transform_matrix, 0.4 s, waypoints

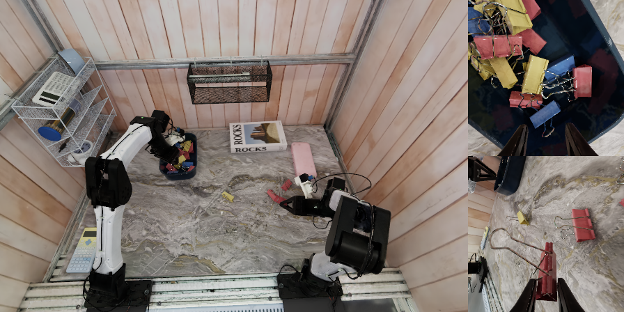R 257 -263 77, 40 76 -52, 28 -64 -72, 21. L 480 182 90, 14 -16 -98, -56 -83 5, 37. Camera -142 -72 857, 64 -1 -77, -4 -100 -2
right matrix: 0.875 0.279 0.396 0.257 -0.140 -0.637 0.758 -0.263 0.464 -0.719 -0.518 0.077; gripper: 0.021
left matrix: 0.816 -0.559 0.143 0.480 -0.539 -0.827 -0.160 0.182 0.208 0.053 -0.977 0.090; gripper: 0.037

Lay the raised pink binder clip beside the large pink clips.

right matrix: 0.912 0.215 0.348 0.240 -0.176 -0.562 0.808 -0.253 0.369 -0.799 -0.475 0.076; gripper: 0.004
left matrix: 0.806 -0.552 0.216 0.496 -0.534 -0.834 -0.140 0.195 0.257 -0.003 -0.966 0.098
